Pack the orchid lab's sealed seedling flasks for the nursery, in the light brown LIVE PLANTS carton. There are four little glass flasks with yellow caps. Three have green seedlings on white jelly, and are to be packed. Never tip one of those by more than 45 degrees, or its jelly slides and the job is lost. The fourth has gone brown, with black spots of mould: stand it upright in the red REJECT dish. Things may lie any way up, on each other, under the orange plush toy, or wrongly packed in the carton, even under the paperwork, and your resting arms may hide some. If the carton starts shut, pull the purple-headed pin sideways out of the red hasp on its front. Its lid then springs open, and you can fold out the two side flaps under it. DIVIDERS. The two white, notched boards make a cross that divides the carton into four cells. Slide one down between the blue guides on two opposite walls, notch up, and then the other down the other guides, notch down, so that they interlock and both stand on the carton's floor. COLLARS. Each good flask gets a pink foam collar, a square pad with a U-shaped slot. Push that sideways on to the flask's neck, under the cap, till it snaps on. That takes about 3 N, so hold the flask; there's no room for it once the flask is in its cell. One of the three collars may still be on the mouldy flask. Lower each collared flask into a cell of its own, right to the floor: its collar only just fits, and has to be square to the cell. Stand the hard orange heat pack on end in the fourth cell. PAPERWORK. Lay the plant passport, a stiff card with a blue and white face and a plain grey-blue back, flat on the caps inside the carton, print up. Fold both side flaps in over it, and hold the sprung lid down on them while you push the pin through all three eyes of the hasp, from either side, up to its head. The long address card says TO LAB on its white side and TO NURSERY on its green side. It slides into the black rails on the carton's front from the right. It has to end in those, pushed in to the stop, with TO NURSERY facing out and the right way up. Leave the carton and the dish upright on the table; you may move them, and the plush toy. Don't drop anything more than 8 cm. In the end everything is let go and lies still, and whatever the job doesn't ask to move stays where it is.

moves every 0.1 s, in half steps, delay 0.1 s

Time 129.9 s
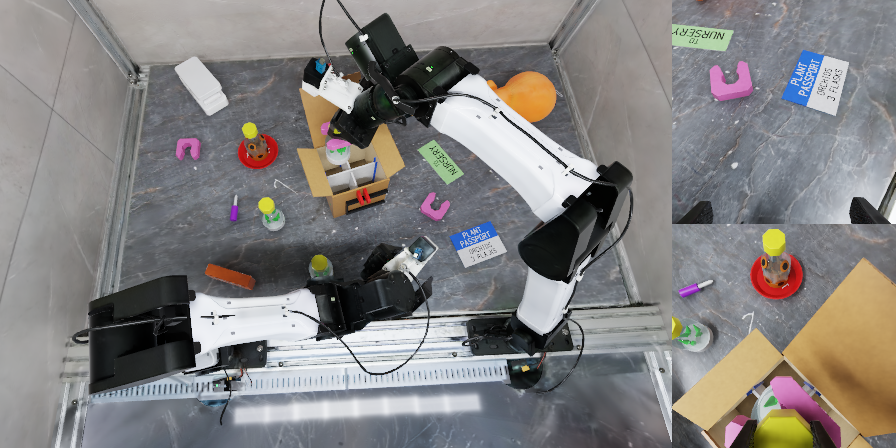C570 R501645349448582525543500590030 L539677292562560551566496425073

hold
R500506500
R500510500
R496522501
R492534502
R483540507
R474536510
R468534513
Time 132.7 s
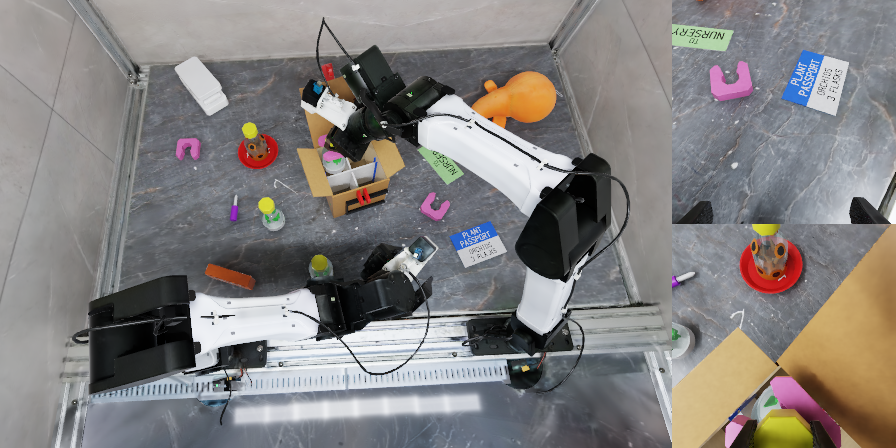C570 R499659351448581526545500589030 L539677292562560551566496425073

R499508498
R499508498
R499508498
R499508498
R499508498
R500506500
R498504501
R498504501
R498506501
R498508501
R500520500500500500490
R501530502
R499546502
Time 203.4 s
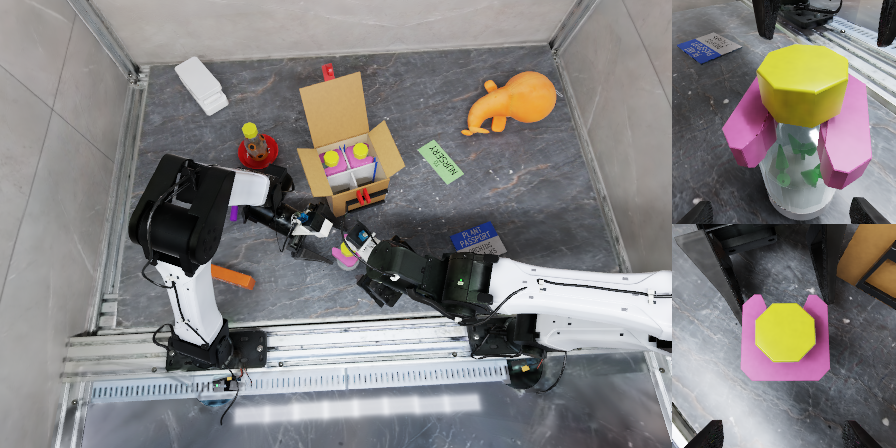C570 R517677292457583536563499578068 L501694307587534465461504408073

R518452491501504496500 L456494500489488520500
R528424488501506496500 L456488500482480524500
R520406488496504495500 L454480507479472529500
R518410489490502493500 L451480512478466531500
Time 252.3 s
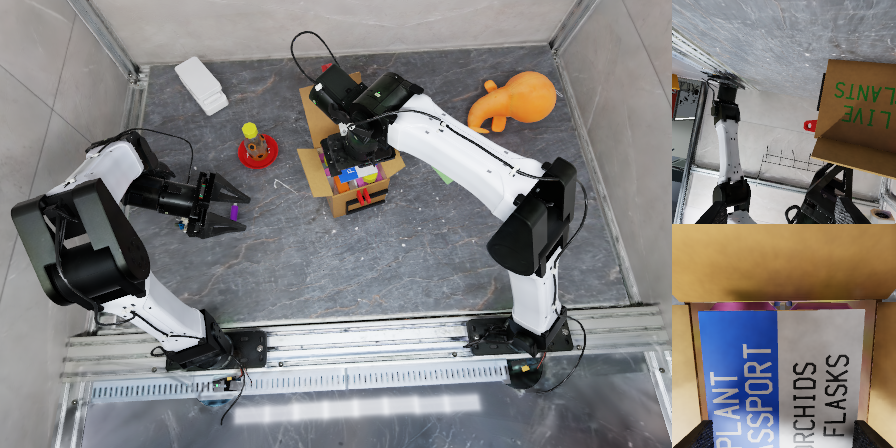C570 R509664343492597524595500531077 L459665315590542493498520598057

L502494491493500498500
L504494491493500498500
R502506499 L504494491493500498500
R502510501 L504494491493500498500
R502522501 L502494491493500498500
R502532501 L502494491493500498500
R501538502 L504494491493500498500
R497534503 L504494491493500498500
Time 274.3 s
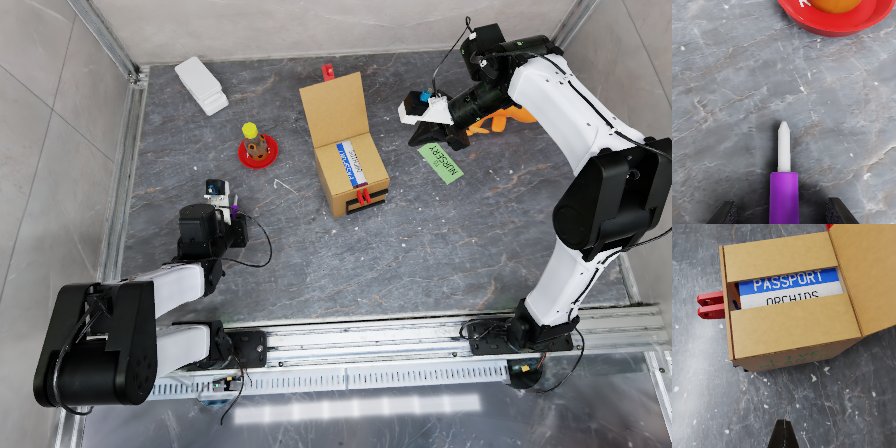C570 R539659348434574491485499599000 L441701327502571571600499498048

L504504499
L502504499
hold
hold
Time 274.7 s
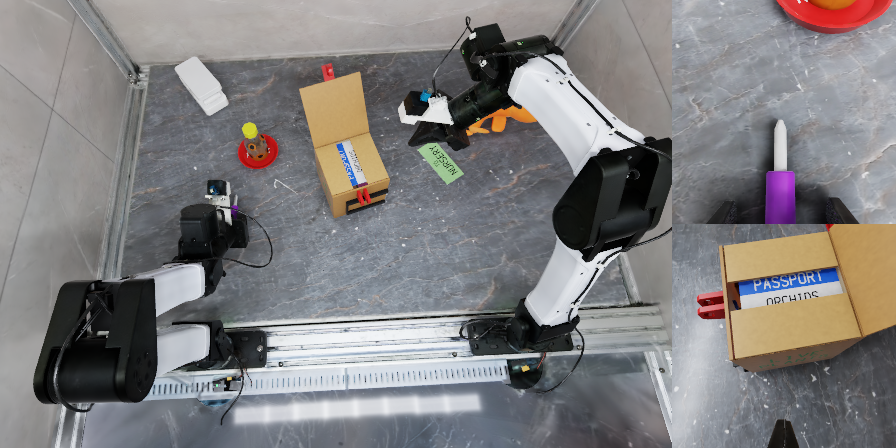C570 R539659348434574491485499599000 L441702327502571571600499498048

hold
hold
L499502498498500501460
L499502498498500499460
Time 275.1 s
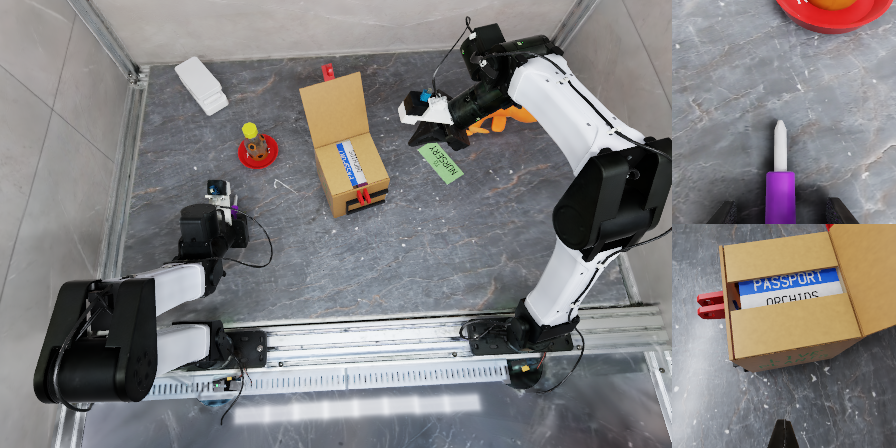C570 R539659348434574491485499599000 L441702327502571571600499498021

L499502498498500499473
L499502498498500499487
L501500498498500499487
L501500498498502499487
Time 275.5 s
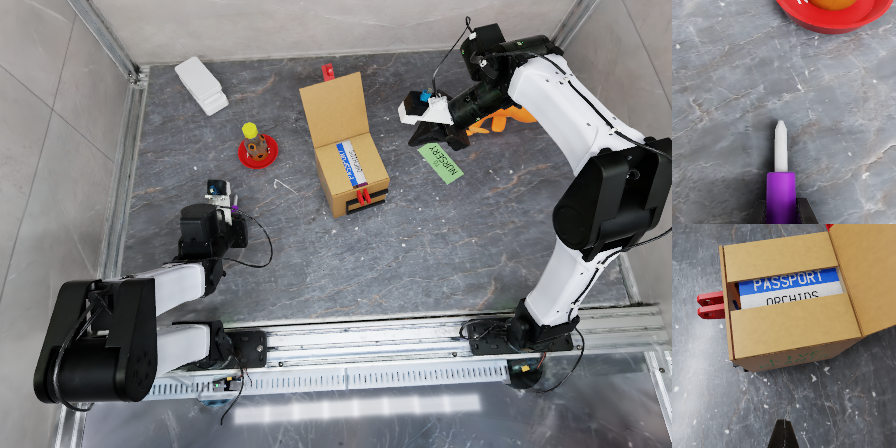C570 R539659348434574491485499599000 L441702327502571570600499498014

hold
hold
hold
hold
hold
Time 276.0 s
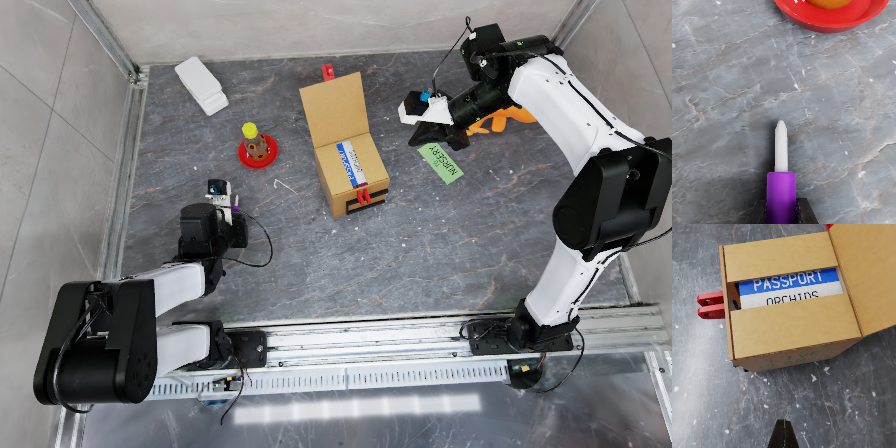C570 R539659348434574491485499599000 L442701327503571570600498497014

hold
hold
R514486498498498501500 L498484499497498503490
R528474496 L497464497494498502490
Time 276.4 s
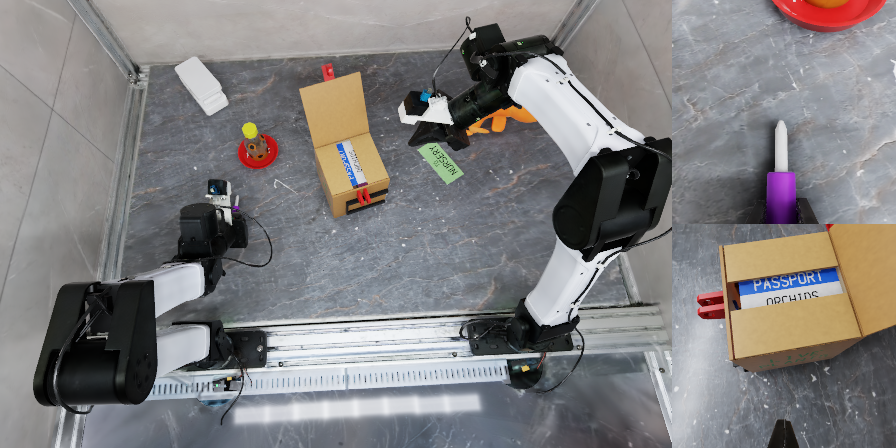C570 R539658348434574490485500599000 L442701326504573568600498496014

R533454513497498511500 L497442503501498502490
R533442534498500521500 L496424516509498502490
R492456567498498544500 L498448513507498502490
R453480582497496561500 L496476507
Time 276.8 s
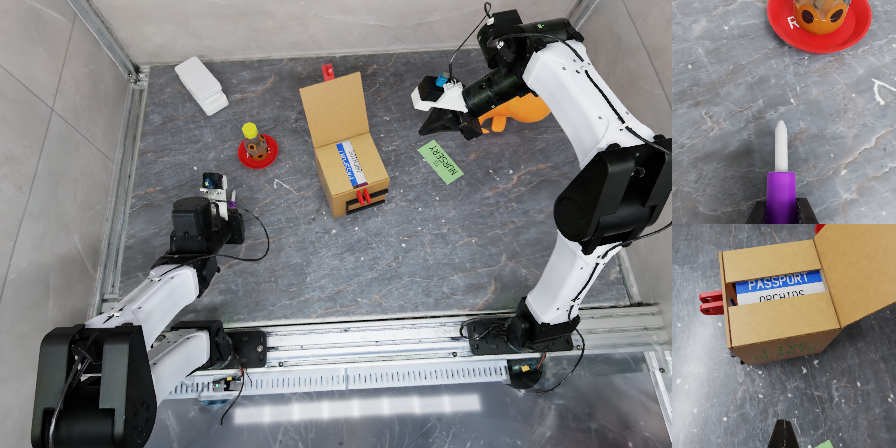C570 R543652356426567492487497599000 L442692327504571570600498496014

R414504587489494572500 L496500501
R397514590488494574500 L497506503501498502490
R400506587491494571500 L496502507
R405496581494494566500 L496500507
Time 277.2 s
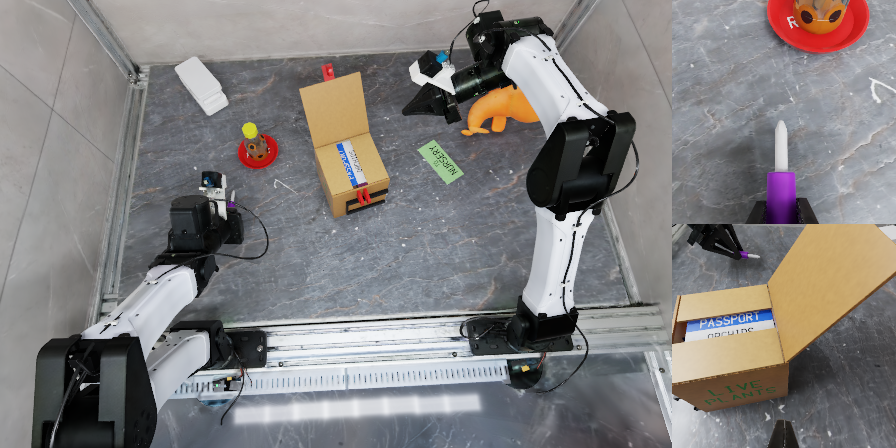C570 R533659369411544487486501599000 L442693326504574568600498496014

R424486568496496557500 L496496509507498502490
R442484558497496549500 L496494509507498502490
R456488544496496538500 L496494509507498502490
R465492537497496532500 L496494509507498502490
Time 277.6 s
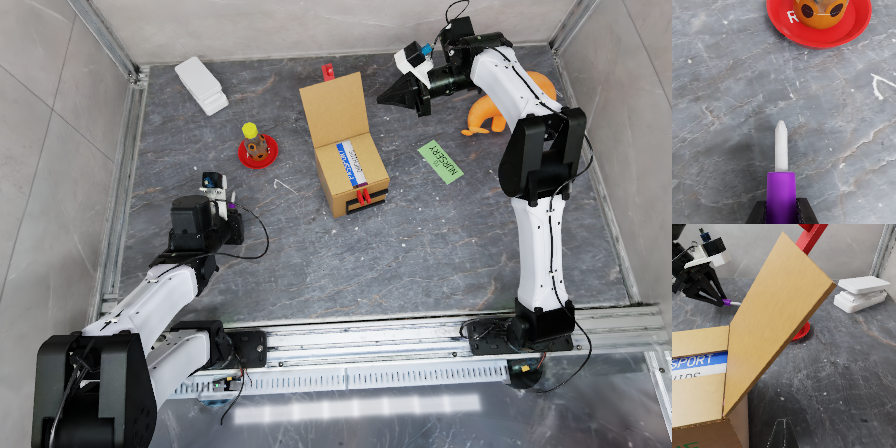C570 R523661379403521486486501599000 L442694326504574568600498496014

R468484526499496527500 L496494509507498502490
R470476519502496522500 L496496507505498503490
R460476511506498515500 L497496505
R448460507514500513500
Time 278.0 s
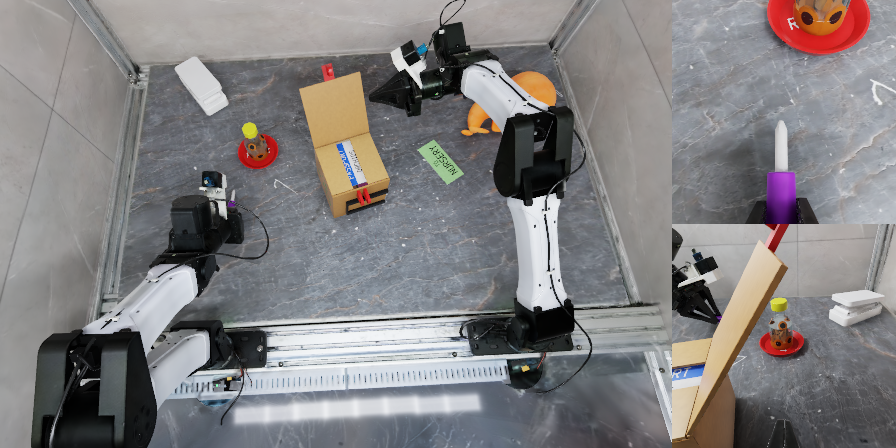C570 R520667381402513486486507599000 L441693327503572569600499496014

R437444489517500510500
R431430478519500509500
R453414468521502507500
R477406463521504507500
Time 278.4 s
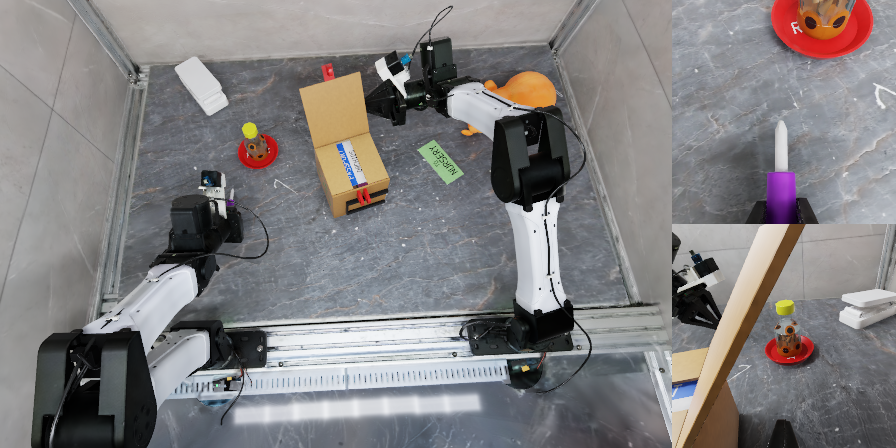C570 R510666374402511483484509598000 L441693327502572570600499497014

R502410462520504503500
R510418464519504501500
R511428466518502499500
R511440466518502497500
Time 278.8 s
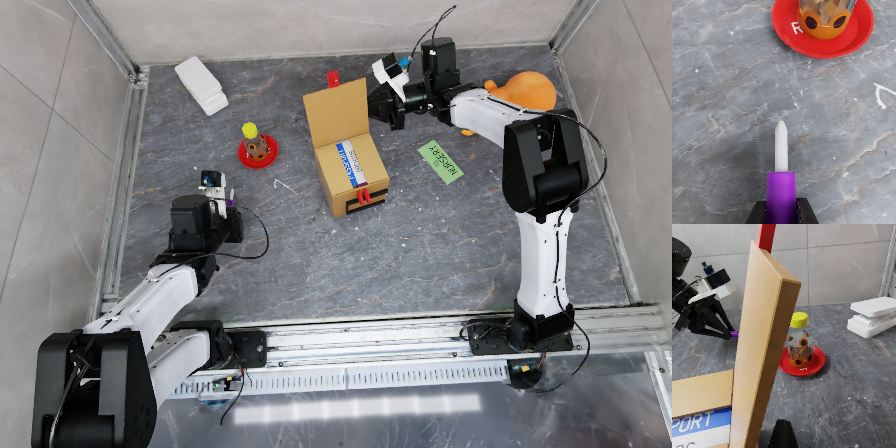C570 R512660369402514486487508599000 L441693327502572570600499497014

R508450469517502493500 L513486494501510504490
R508456471514502492500 L526470490503520510490
R509460466513504488500 L557448473508540521490
R510462462513504486500 L578432461508554529490
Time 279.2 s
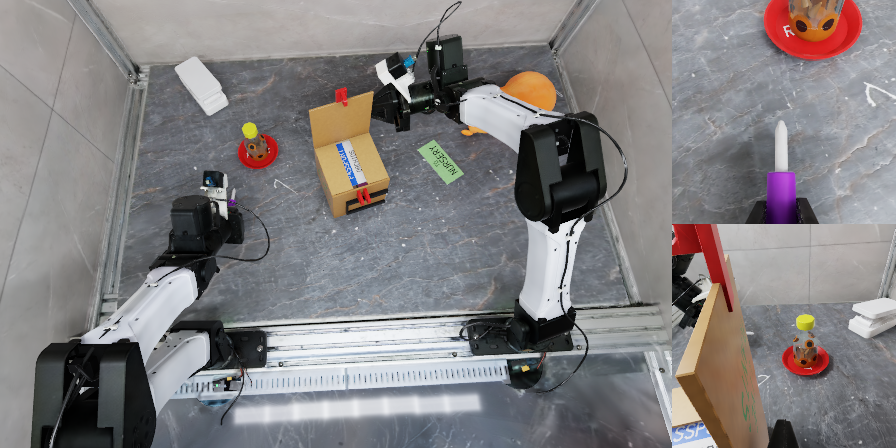C570 R514657365403520489489506599000 L446688326507569572599505485014

R513464451512504482500 L597418454511566532490
R515466442511504480500 L603410452512570536490
R518476432512506476500 L607402453515574537490
R518488424511506472500 L611398452517576539490
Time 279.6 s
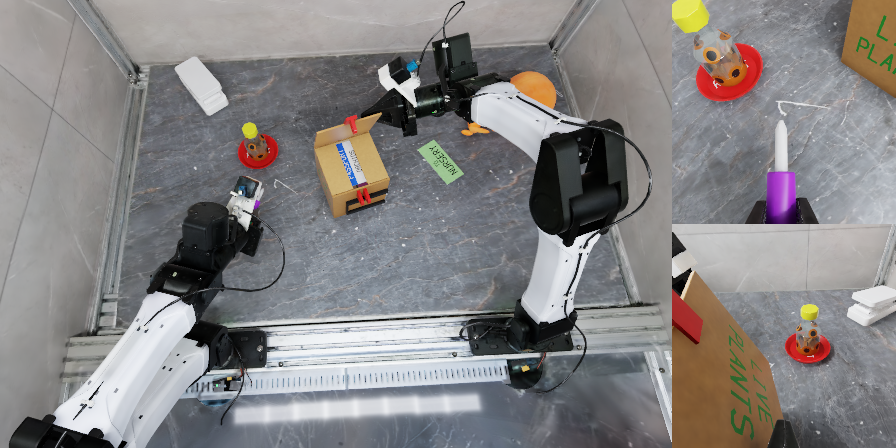C570 R517654360404529493494504600000 L463674320524563574587520454014

R517504420510506470500 L611404452515578539490
R515518421508506469500 L614408453516578541490
R514530432509506473500 L614408455517578537490
R511536445511506474500 L617406456519578532490
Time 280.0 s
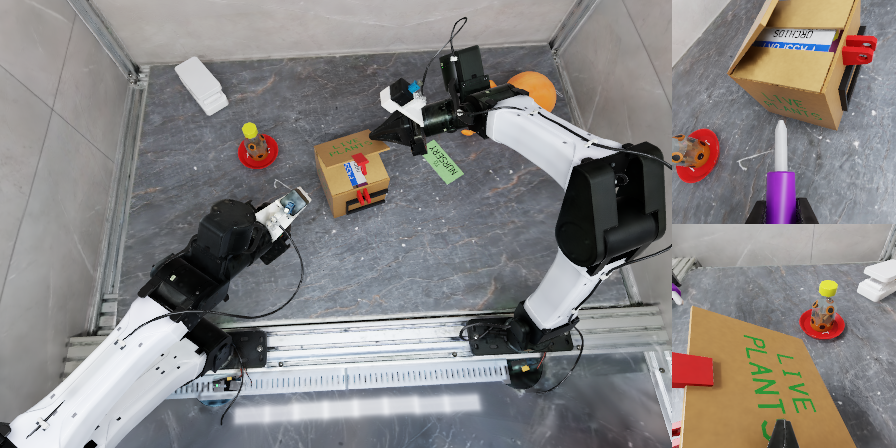C570 R520657346410543497497503600000 L485656313546562564550541424014

R510538462512506478500 L592452478519562522490
R507536475513506480500 L572498496516546512490
R504532486514506484500 L536550523512526505490
R504528493512506484500 L518578543512514497490
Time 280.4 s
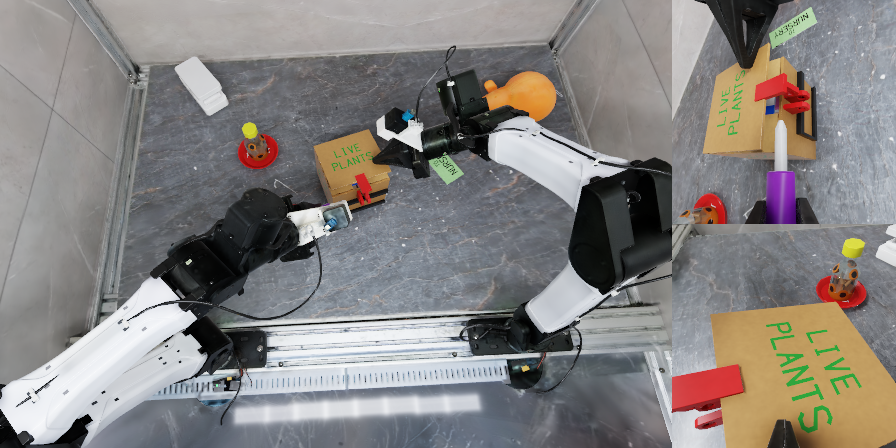C570 R522665340415552498500503600000 L495659313552564556529549418014

R502526493513506486500 L507584546509508495490
R503522495511506487500 L508570543509506493490
R501516496510506491500 L517538539511506488490
R502518493506506490500 L518526534511506488490
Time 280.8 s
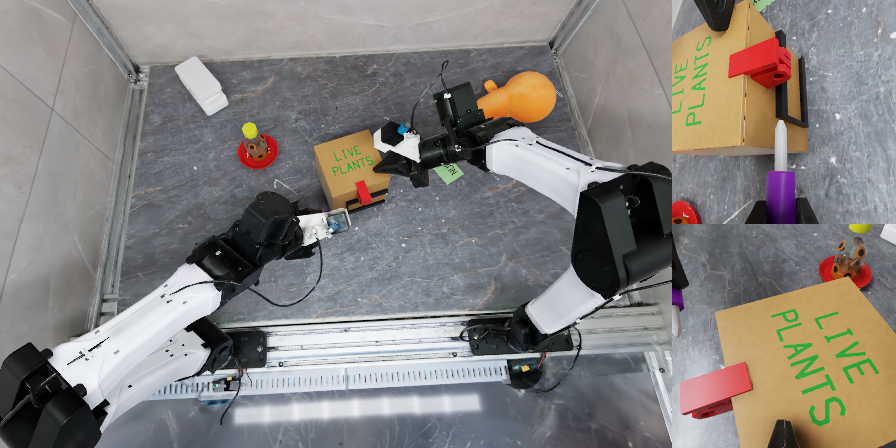C570 R522668339417555502501499600000 L493676317550566555528548417014

R502518493502504491500 L532506531511504488490
R503518495499504490500 L546490531509502489490
R503520495497502490500 L547486520506504490490
R505520496495502491500 L541486511504504491490
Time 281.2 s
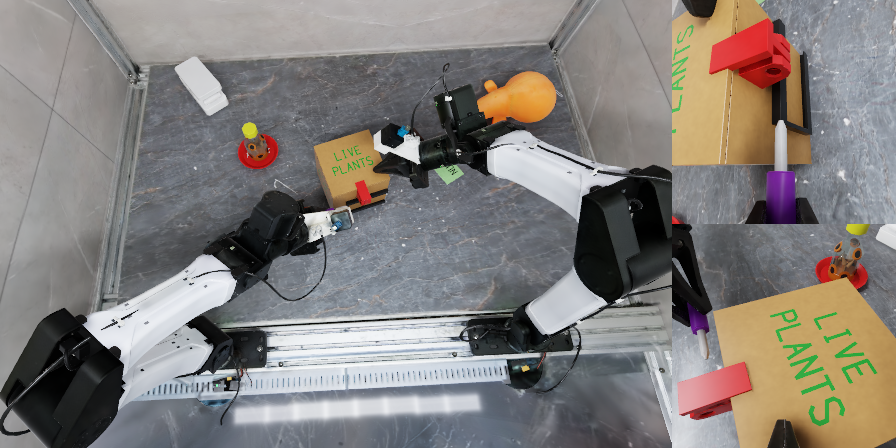C570 R522668339416555502502498600000 L496680319551566555527548417014

R505520496495502491500 L530476512506502490490
R503520497495502491500 L523472514506500490490
R503518497498502492500 L518472513506500490490
R504518499498502492500 L516474514504500493490
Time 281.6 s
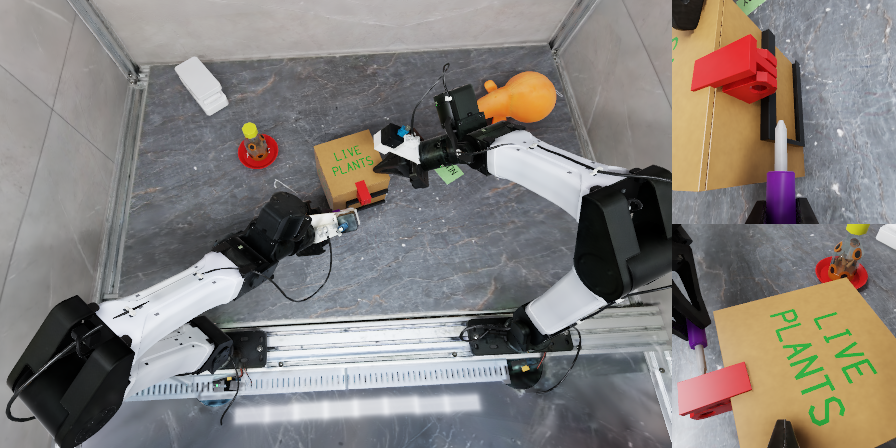C570 R522668339416555502502498600000 L497680320552565555527548417014

R504518499498502492500 L516476512504500493490
R503518497498502492500 L516476512504500493490
R503516497496502493500 L513480509502500493490
R503516497496502493500 L510486506
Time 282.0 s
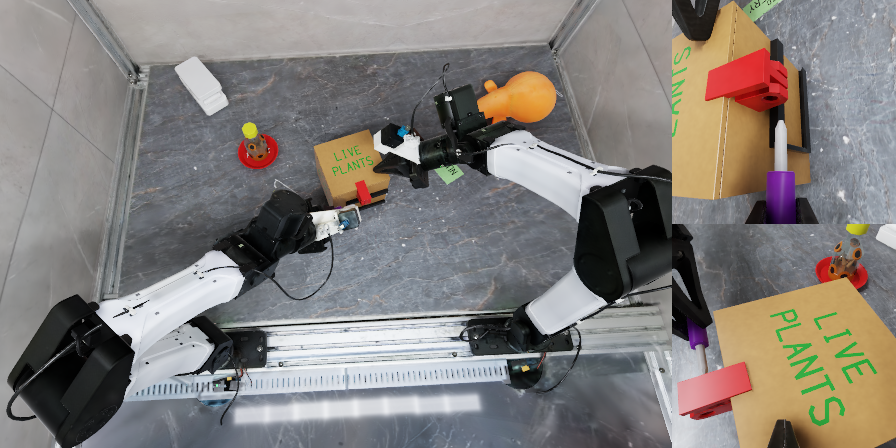C570 R522668339417555502502498600000 L499678321554563556529549418014

R503516497496502493500 L506494500
R503516497496502495500
R503516497496502495500
R503516497
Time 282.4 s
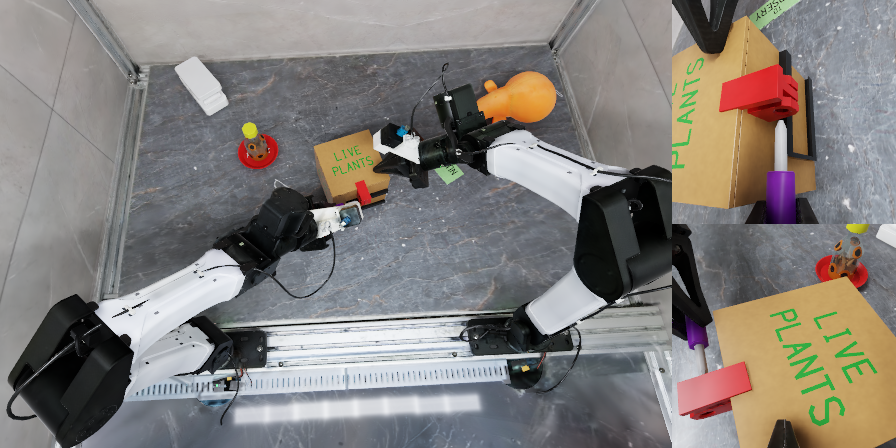C570 R522668339417556502502499600000 L500677321554562556529549418014

R503516497
R503516497
R503516497
R503514497
R503516497 L500502500
R503516497 L502502501
R503516497 L504500501
R503516497 L505498503
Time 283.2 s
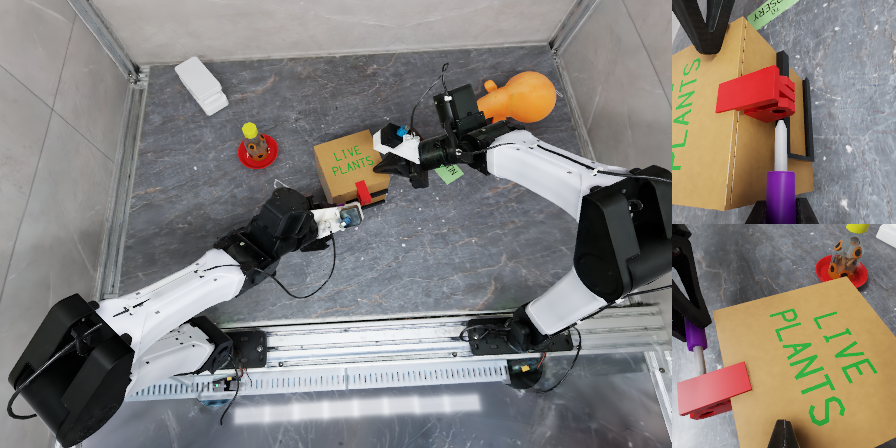C570 R522668339417556502502499600000 L500678321554563555529548417014

R503516497 L505494503
R503516497 L501496504
R503516497
R503516497
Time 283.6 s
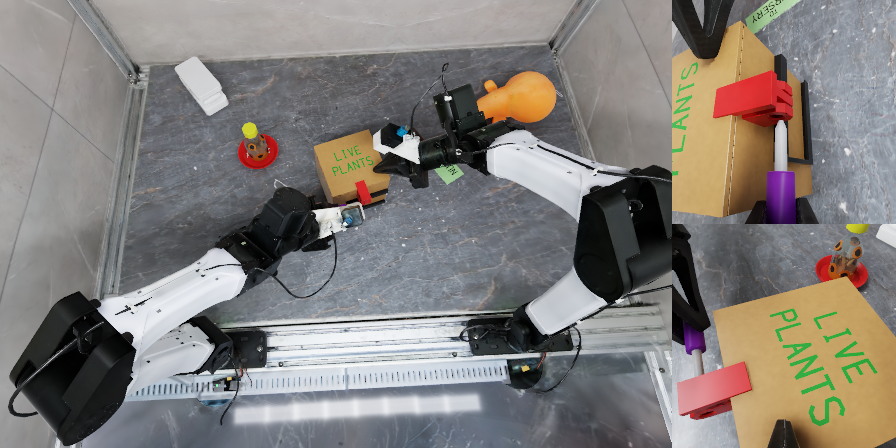C570 R522668339417556502502499600000 L501677321555563556529548417014

R503516497
R503516497
R503514497
R503516497
R503516497
R503516497
R503516497
R501514498
R503516497
R503514497 L501500502
R503516497 L503500503
R503516497 L507500504
R503514497 L509498504
R501514498 L509498504
R503516497 L509496504
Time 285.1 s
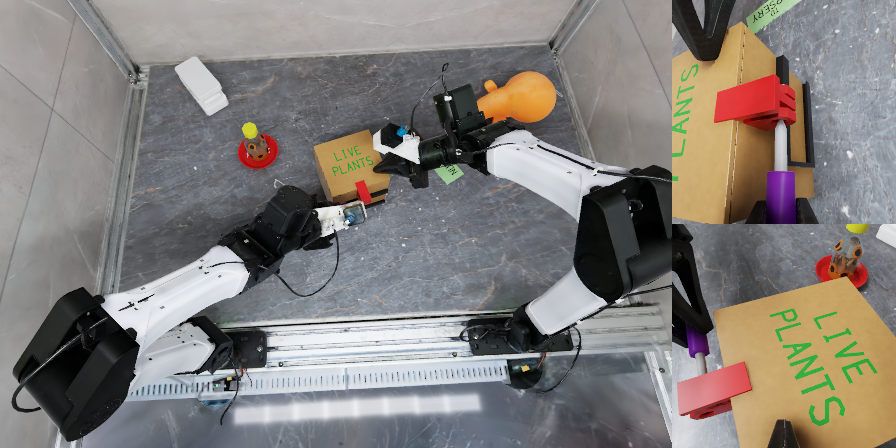C570 R522668339417556502502499600000 L502677322554563555529548417014

R503516497 L505498503
R503516497 L504498501
R503516497
R503516497
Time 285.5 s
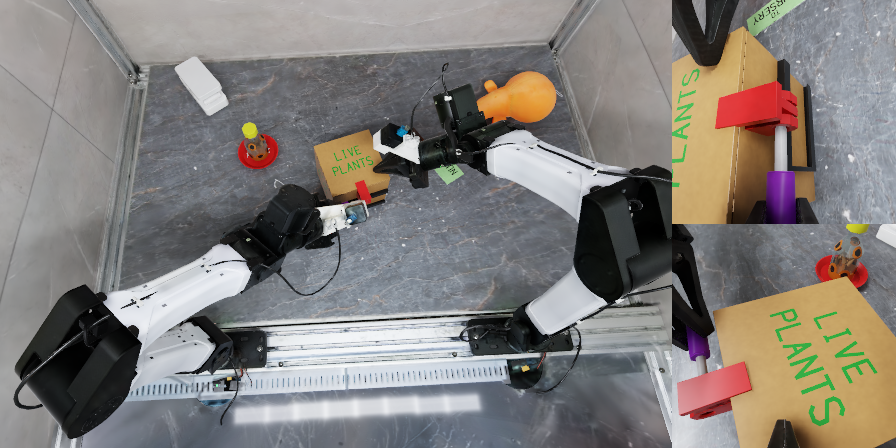C570 R522668339417556502502499600000 L502677322554563556529548417014

R503516497
R503516497
R503516497
R503514497
R503516497
R503516497
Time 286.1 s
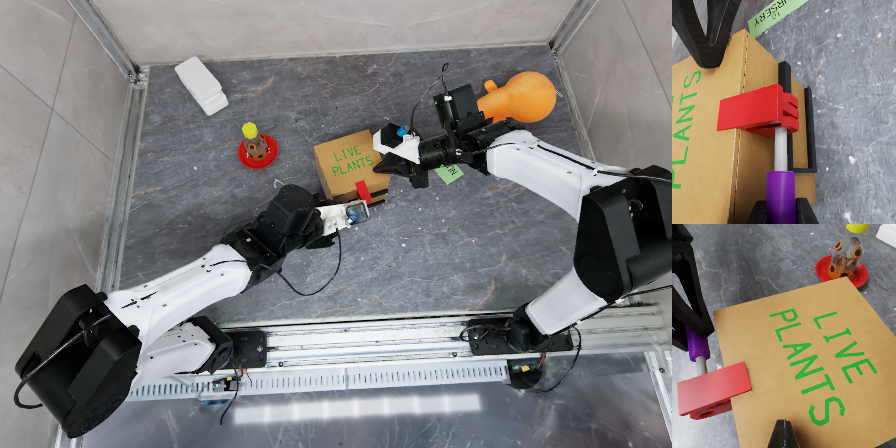C570 R522668339417556502502499600000 L503677322555563556529549417014

R503516497
R503516497
R503516497
R503516497 L504500501
R503516497 L509498502502502499490
R503516497 L514498504
R503516497 L514496506
R503516497 L517498508
R503516497 L517498510
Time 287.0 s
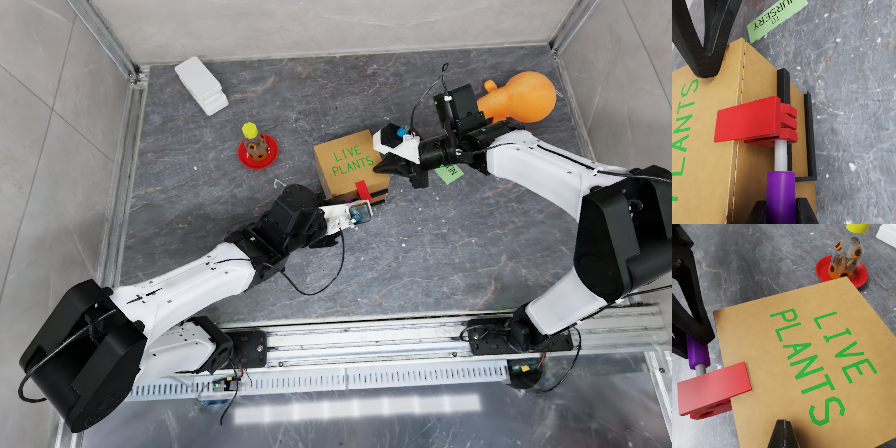C570 R522668339417556502502499600000 L504677323555562556528549417014

R503516497 L519498509
R503516497 L521498509
R501514498 L519498507
R503516497 L514498506
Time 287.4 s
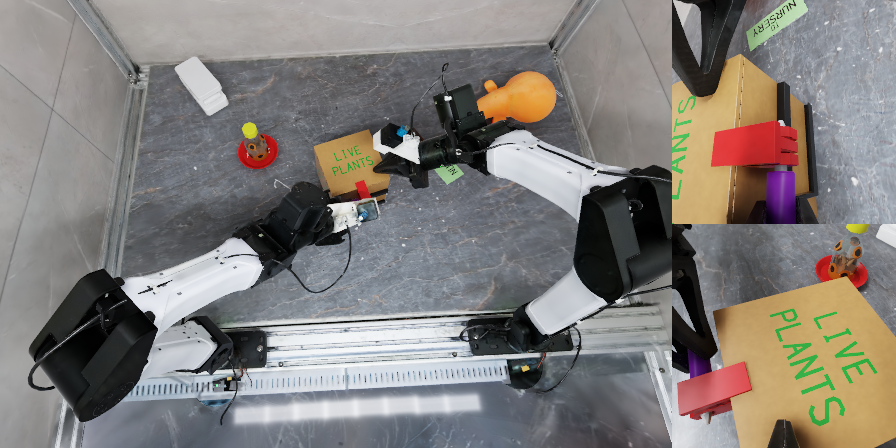C570 R522668339417556502502499600000 L508677324555562556528549418014

R503516497 L507498504
R503514497 L507498504
R503516497 L507500502
R503516497 L505500503
R503516497 L504500501
R503514497 L504500501
R503516497 L504500501
R503516497 L504500501
R503516497 L505500503
R503516497 L504500501
R503516497 L504500501
R503516497 L504500501
R503514497 L504500501
R503516497 L504500501
R503516497 L504500501
R503516497 L504500501
R503516497 L504500501
R503498495 L504500501
R505482495496500495500 L504500501
R515464496493506490500 L505500503
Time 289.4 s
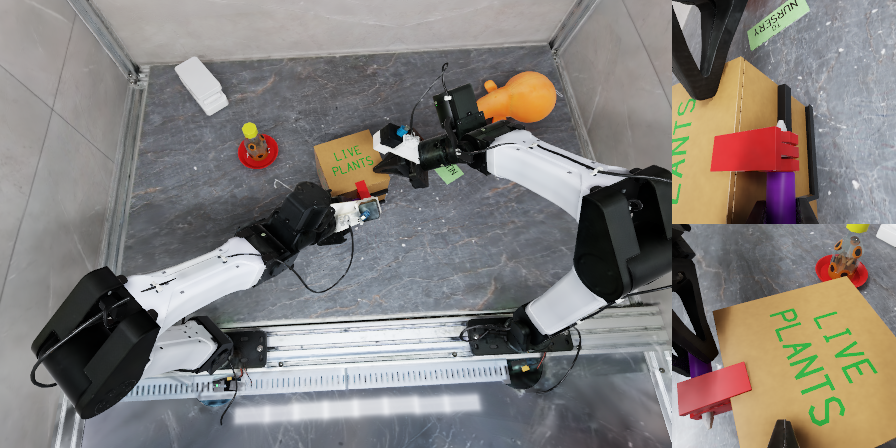C570 R522668339418557503502499600000 L508677324555562556529549418014

R527448499490512488500 L504500501
R549444511486526479540 L504500501500502500514
R567440525485536471540 L504500501500502500509
R582460541483546463540 L500492494498502501507
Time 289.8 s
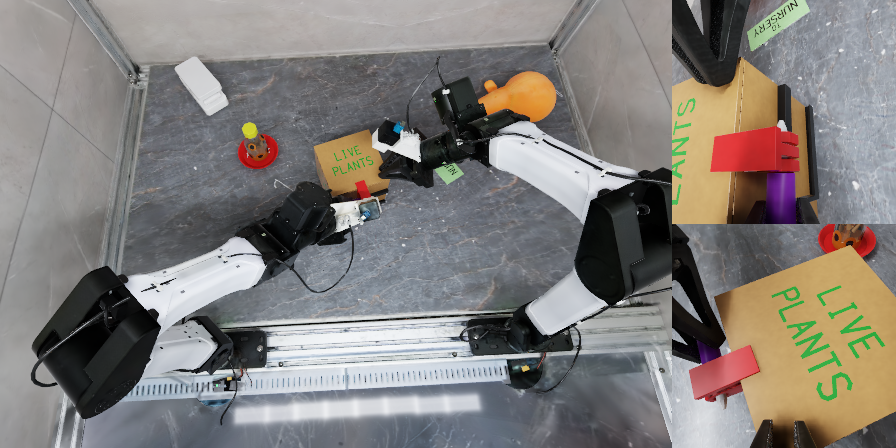C570 R527667338428570502511509599039 L508677325555562556528549418024

R594480554482554459540 L491480484496500501500
R596504552482556459540 L478476465
R591524549482554459521 L464474448495500504500
R593540548480556458505 L461476451497500503500
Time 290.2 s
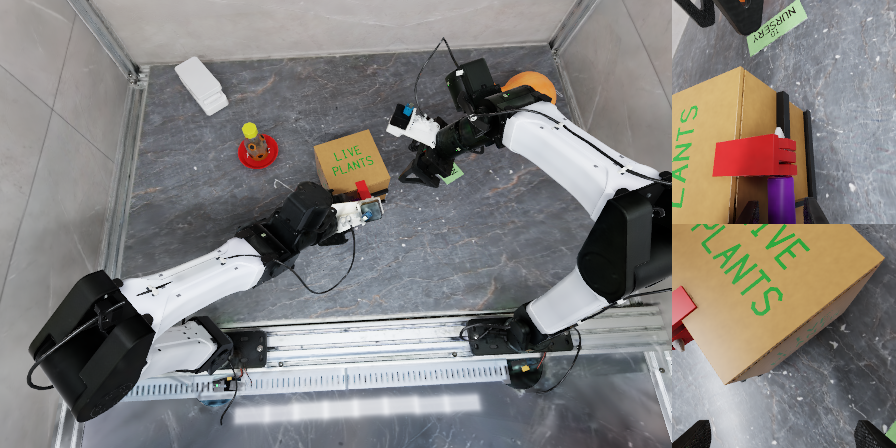C570 R543671343455589507541514590086 L508670322558559557529550418023

R596546554481558455500 L460494455495498505500
R603548562482564453500 L465518466492498509500
R608550565483568449500 L470530475491498511500
R601552569484564452500 L474532482490498509500
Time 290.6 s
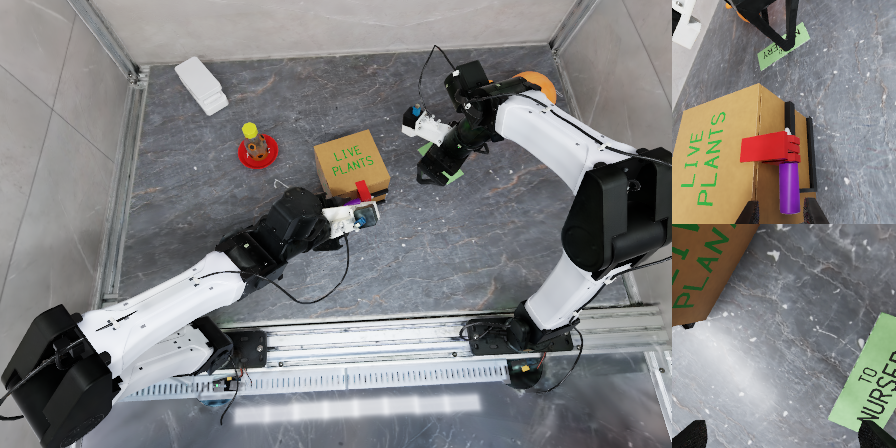C570 R556682348481598503565510575086 L507667319558558557529551419023

R592552567487560456500 L475530484492498509500
R560542564499544473500 L477528486494498508500
R531530558507530490500 L477528486494498508500
R511512538511518501500 L482520487493498506500
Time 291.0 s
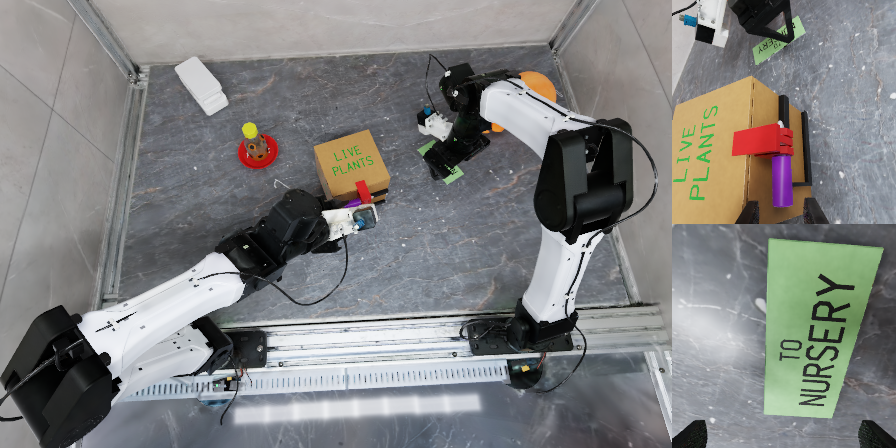C570 R567694354505600494581500559086 L505670317557561555528549418023

R501500531512512507500 L488510493
R497492532513508509500 L493502498
R496492530512508511500
R496492528512506511500
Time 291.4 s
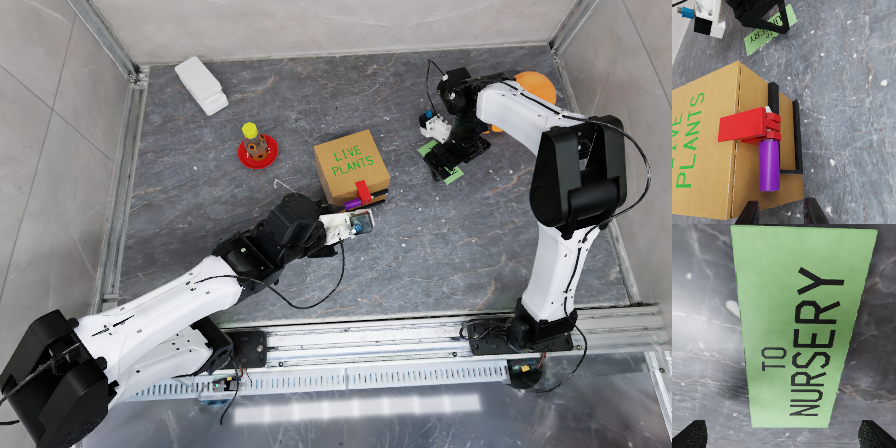C570 R567695354506600494582498558086 L504671316556562554527549417023

R494490529512506511500
R494492529512506511500
R494492529512506511500
R494490524509506510500
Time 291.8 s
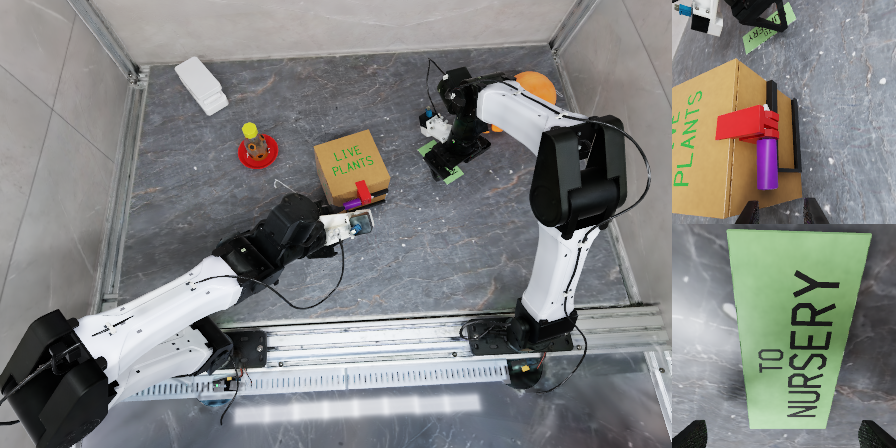C570 R568695356506600496582498557086 L504671316556563554527548417023

R495490518509504508500
R493490512506502507500
R492490509504502505500
R495490505
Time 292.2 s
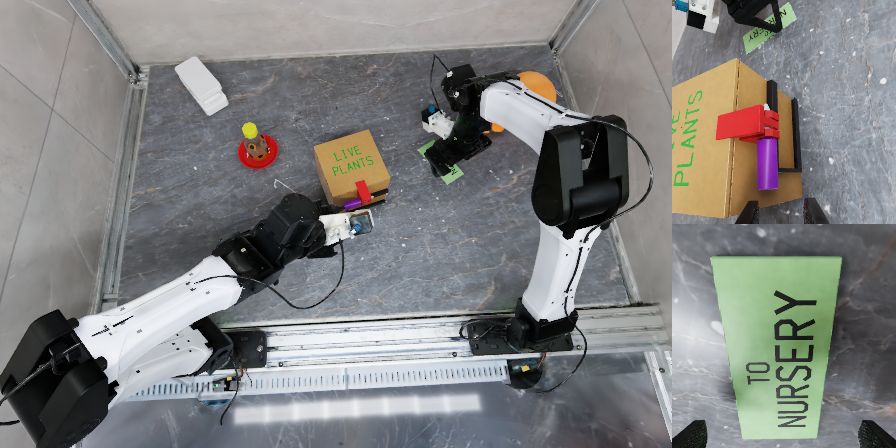C570 R567695357503600497583499555086 L504671316556563555527548417023

R497490503
R499492502
R500494500
R502494499
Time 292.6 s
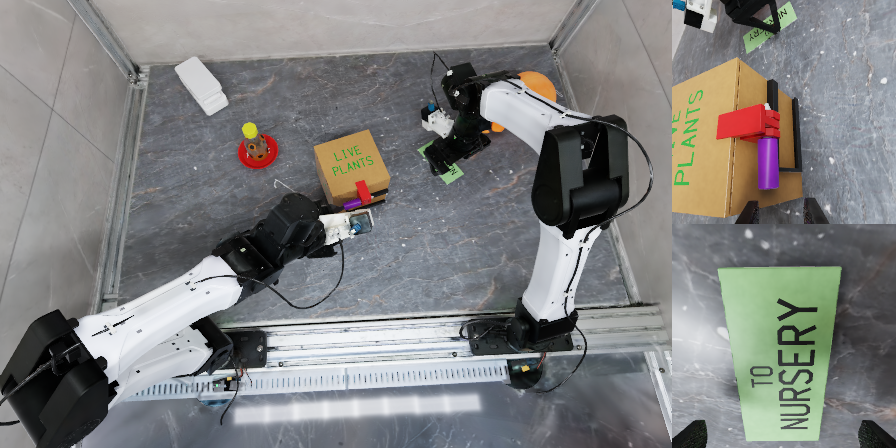C570 R567695358502600498584499555086 L504671316556563555527548417023

R502496499
R502496499
R501496498
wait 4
R501506502
R499514502502500501500
R499524502
R498536501
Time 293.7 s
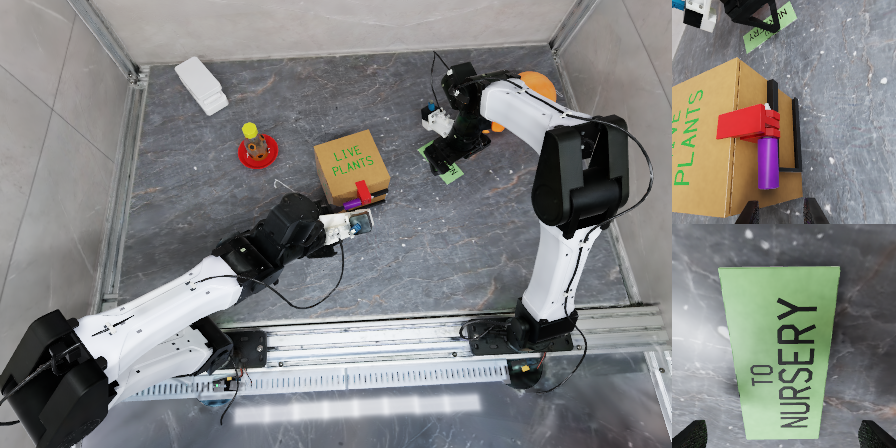C570 R567695358502600499584499555086 L504671316556563555527548417023

R499538498
R499538496
R499532498
R499530496
